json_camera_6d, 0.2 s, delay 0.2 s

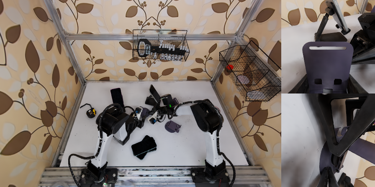R 66 141 1028, -75 22 63, -50 -81 -32, 0. L 7 151 1002, 50 -45 74, 86 39 -34, 58. Camera 885, 0 -65 -76
{"right": {"position": [0.066, 0.141, 1.028], "rotation": [-0.437, 0.549, -0.713, -0.498, -0.807, -0.316], "gripper": 0.000}, "left": {"position": [0.007, 0.151, 1.002], "rotation": [0.137, -0.801, -0.583, 0.856, 0.391, -0.337], "gripper": 0.058}}

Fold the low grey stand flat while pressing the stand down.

{"right": {"position": [0.077, 0.167, 1.038], "rotation": [-0.461, 0.506, -0.729, -0.536, -0.814, -0.226], "gripper": 0.000}, "left": {"position": [-0.001, 0.179, 1.012], "rotation": [0.218, -0.851, -0.477, 0.832, 0.418, -0.366], "gripper": 0.016}}
